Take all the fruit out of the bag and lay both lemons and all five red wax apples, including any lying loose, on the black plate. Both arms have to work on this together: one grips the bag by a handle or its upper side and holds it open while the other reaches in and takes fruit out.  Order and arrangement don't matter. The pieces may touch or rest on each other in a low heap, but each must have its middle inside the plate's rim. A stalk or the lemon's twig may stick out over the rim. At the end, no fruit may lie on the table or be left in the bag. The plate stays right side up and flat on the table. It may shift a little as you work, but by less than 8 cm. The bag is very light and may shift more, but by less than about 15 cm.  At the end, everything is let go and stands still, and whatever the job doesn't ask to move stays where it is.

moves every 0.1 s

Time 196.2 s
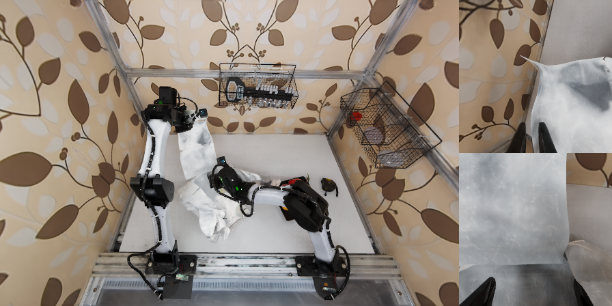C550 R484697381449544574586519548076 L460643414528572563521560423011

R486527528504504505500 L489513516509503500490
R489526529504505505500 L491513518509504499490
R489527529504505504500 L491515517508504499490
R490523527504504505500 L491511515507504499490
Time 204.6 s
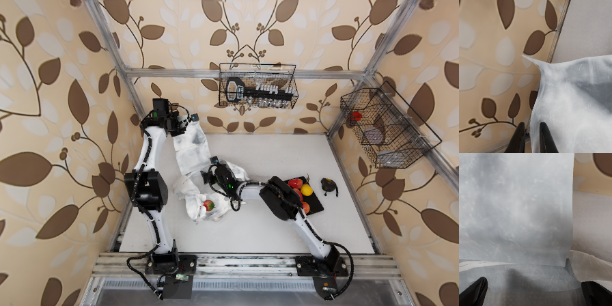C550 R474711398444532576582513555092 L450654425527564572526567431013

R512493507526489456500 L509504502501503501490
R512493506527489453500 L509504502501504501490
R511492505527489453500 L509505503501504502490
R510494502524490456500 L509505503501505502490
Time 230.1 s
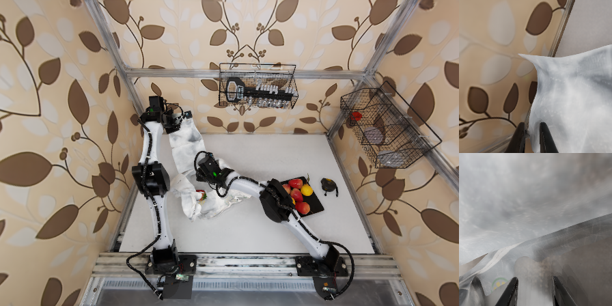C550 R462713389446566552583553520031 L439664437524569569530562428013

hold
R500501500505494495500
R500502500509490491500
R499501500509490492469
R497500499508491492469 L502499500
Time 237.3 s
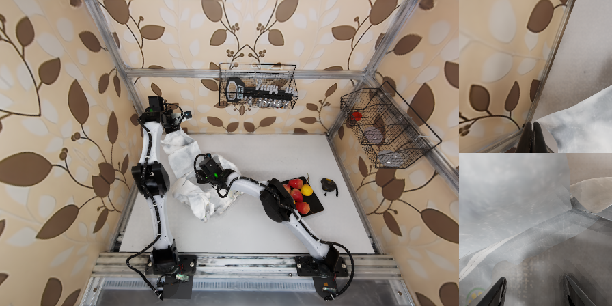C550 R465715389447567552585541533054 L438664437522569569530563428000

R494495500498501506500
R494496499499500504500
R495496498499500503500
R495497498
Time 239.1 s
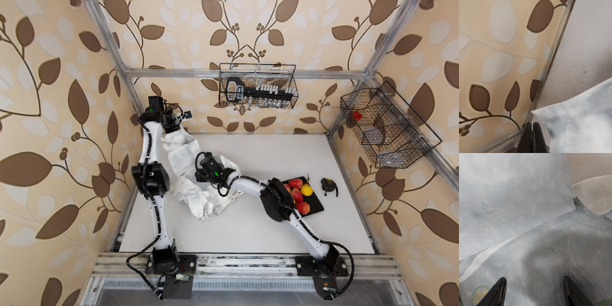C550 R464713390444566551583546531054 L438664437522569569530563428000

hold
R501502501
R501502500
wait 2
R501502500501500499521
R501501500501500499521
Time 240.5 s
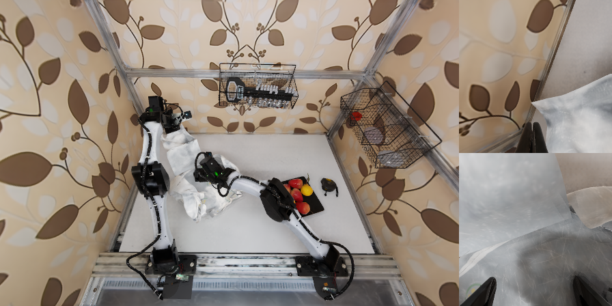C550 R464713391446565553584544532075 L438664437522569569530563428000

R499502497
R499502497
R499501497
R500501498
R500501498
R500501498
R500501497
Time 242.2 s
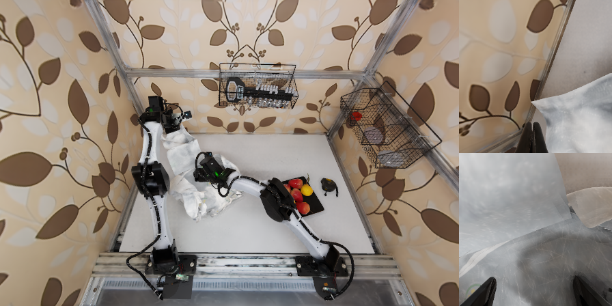C550 R464713390445565553584545532075 L438664437522569569530563428000

R497501497498499500493
R496500496498500500488
R497500498499500499493
R496499499500500498489
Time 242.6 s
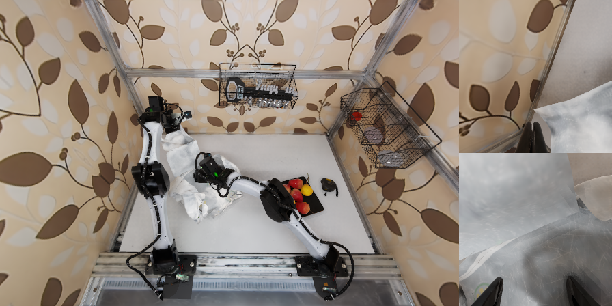C550 R462713387442566548581550530060 L438664437522569569530563428000

R497497503502501498493
R497496506504501498489
R498494509505502498493
R497492510506502498489
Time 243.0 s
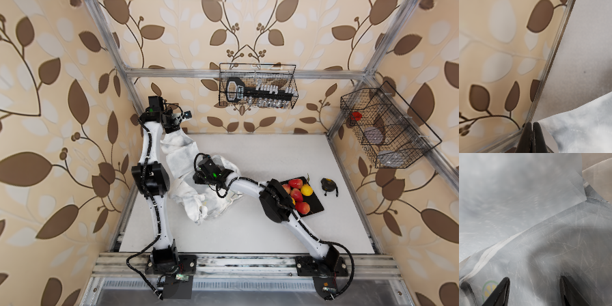C550 R460714385441567544581553527046 L438664437522569569530563428000

R497490511507502498492
R498491511507503498492
R499491512507504498500
R500491512507505499494
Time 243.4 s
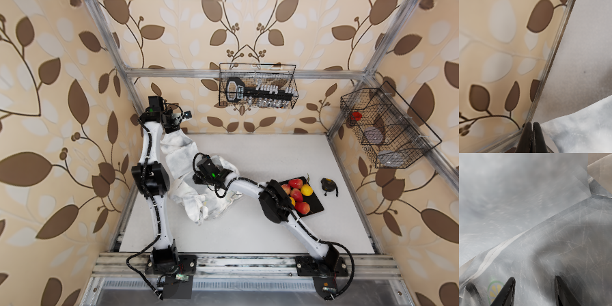C550 R459714384440567544580554525036 L438664437522569569530563428000

R500491513506505499500
R500491513506506499494
R500491513506507499500
R501492512506507499494
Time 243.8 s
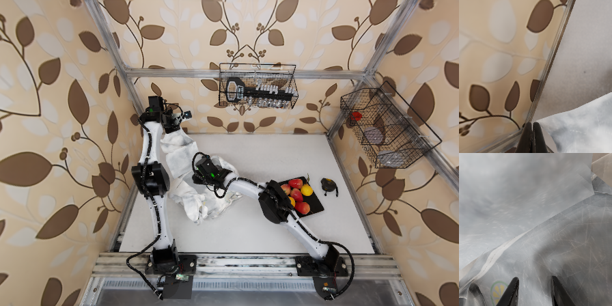C550 R458713384440567544579557522030 L438664437522569569530563428000

R501493512506507499500
R501493513505508499494
R501493513505508499500
R502495513505508498494
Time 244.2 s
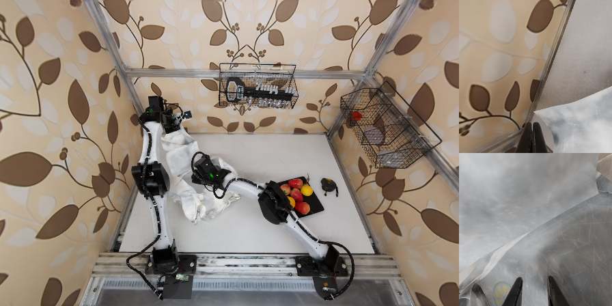C550 R456711384440566545578560517022 L438664437522569569530563428000

R503497512504508498500
R504498512504508497494
R504499512504508497500
R504499512504508497493
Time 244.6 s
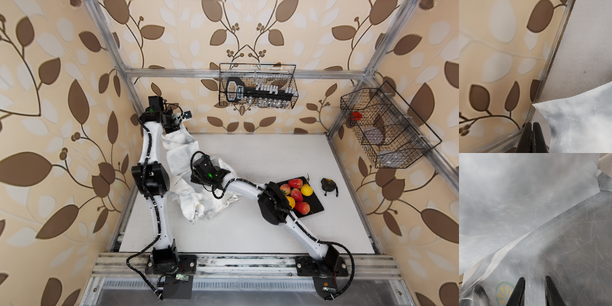C550 R455710384440565546577562512018 L438664437522569569530563428000

R504499511504508497494
R505500511504507497483
R506501511505505496483
R506501512506504495484
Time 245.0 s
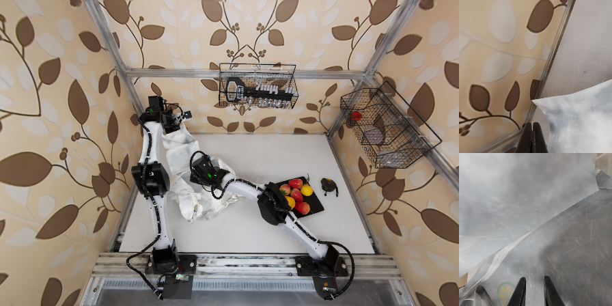C550 R454710384441565547577564509016 L438664437522569569530563428000

R507501512506504495490
R507501512506504495490
R507501511506504496490
R507500510505503496490
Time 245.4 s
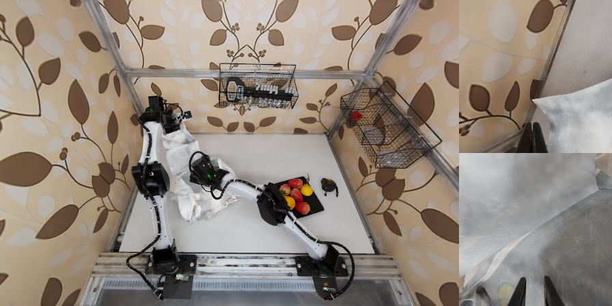C550 R455711384443566549578562508016 L438664437522569569530563428000

R506499509504502497490
R504497507503501498490
R502496506
R500495504
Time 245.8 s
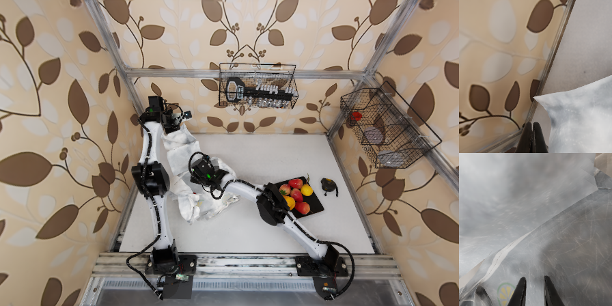C550 R456712385445567551580559508016 L438664437522569569530563428000

R499494503
R498494502
R498493502
R498494502
R498494502
R498494502
R498494501
R497494501
R497494501
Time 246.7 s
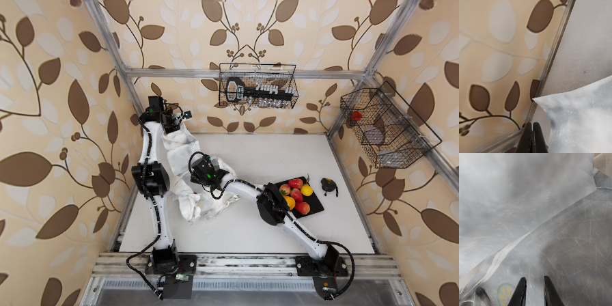C550 R456711385446567551580559509016 L438664437522569569530563428000

R497495500
R498497500
hold
hold
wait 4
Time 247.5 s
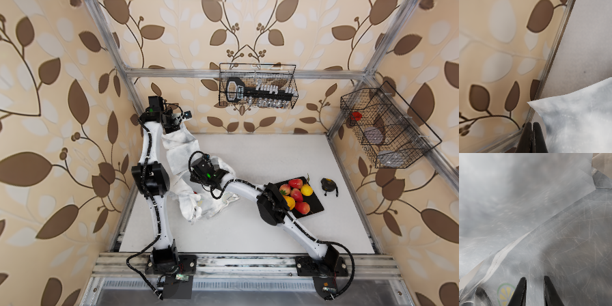C550 R455710386445566551580560509015 L438664437522569569530563428000

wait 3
R500501499499501501490
R500502499498502502490
R500503498496503503490
R500504498495504504490
R500505498494505504490
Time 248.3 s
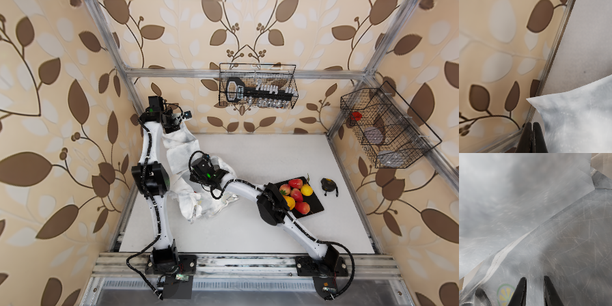C550 R455710386444565551578562507015 L438664437522569569530563428000

R500505497494505505490
R500506497494505505490
R500506497493505505490
R502507496492505504490
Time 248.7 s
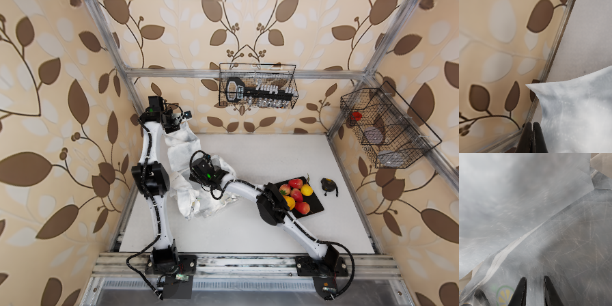C550 R454709387442563553575566504015 L438664437522569569530563428000

R502509494491505503490
R503511493490505503490
R503512493489505504490
R503513493488506505490
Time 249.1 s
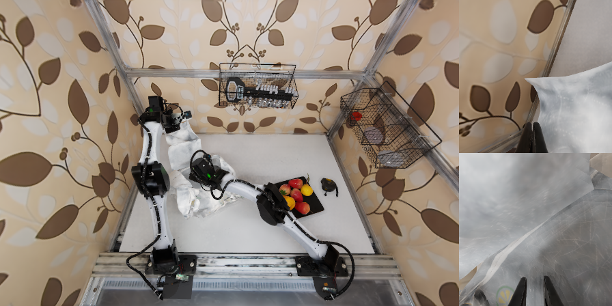C550 R454709387442562553573568502015 L438663437523568570530563428000

R502514491487507505490
R502515490485507506490 L499502499
R502516490485507506490 L498502499
R503516491485507505490 L497502499
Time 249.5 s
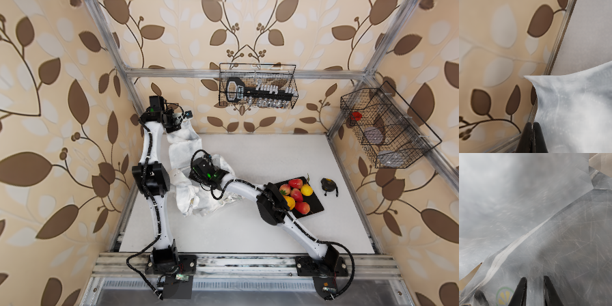C550 R453708387441560554571570499015 L439663437524567570529563428000

R504517490486506504490 L496503499
R504518490486505503490 L496503498
R505518490486505503490 L496503499
R504519489486505502490 L496502499
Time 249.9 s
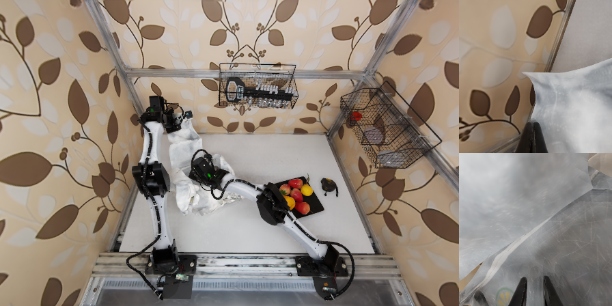C550 R453708388440560554570572498015 L440663437525568569529563428000

R504519489487505502490 L496502499
R505519489487504501490 L496500501
R505520489488504501490 L497499501
R505520489488504500490 L497499502
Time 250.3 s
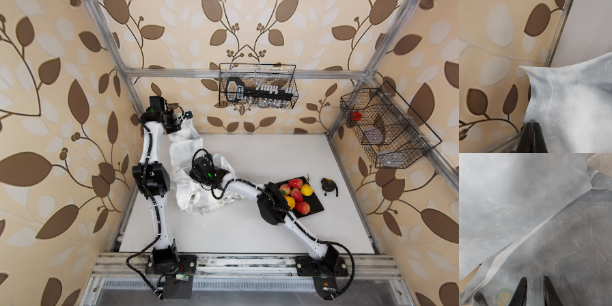C550 R453707388440559553569573497015 L440664436524569568530562427000

R505521489488504500490 L497499502
R504521490489504500490 L497499502
R504521490489504499490 L497499502
R504521490489503499490 L497499502
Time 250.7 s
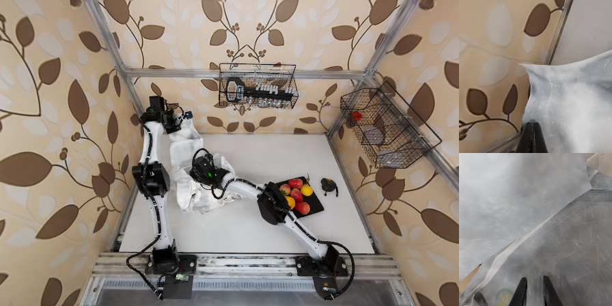C550 R453707388439559553568573496014 L440664436524569568530562427000

R504522489490503499490 L497499502
R504522489490503499490 L497499502
R504522489490503499490 L498499502
R504522490490503498490 L497499502
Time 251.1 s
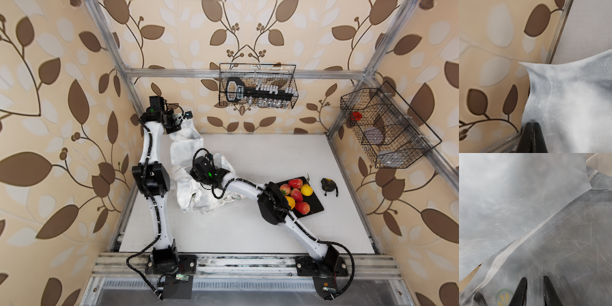C550 R454706388439559553568574495014 L440664436525569568529562427000

R500500500500500500490 L497499502
L497500502
L497500502
L498500502
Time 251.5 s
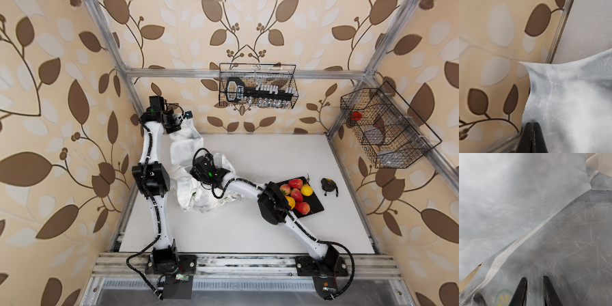C550 R454706388439559553567574495014 L439664437524569568529562427000

L498500502
L498500502
L498500501
L498500501
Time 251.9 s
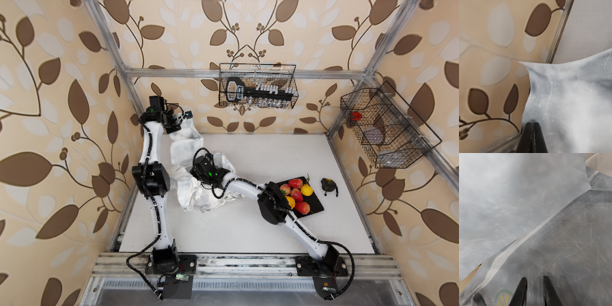C550 R454706388439559553567574495014 L439664437524569569529562427000

L498500501
L498500501
R500502498500501500514 L498501501
R500502498500501500509 L498501501
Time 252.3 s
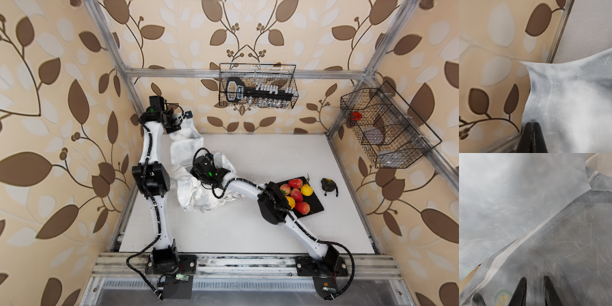C550 R454706388439559553567574496020 L439663437523568569530563428000

R500502498499501500507 L498501501
R499501497 L504502500
R500501498 L504501500
R500501498 L504502500
R500501498 L504501500
R500501498 L504501500
R500501498 L503501500
R500501498 L503501500
R500500498 L503501500
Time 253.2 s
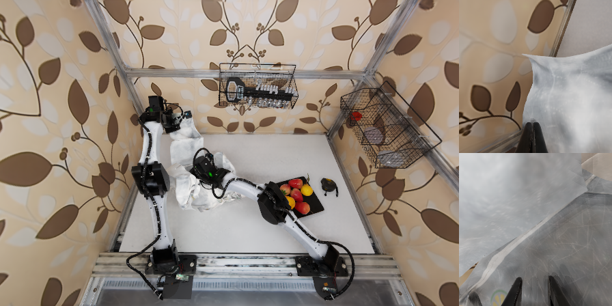C550 R454706388439559553567574496024 L438663437522568570530563428000

R500501498 L503501500
R500501498 L503501499
R500501498 L502501499
R500501498 L501501499
R500501498 L501501499
R500501498 L501501499
R499501498 L501501499
R500501498 L501501499
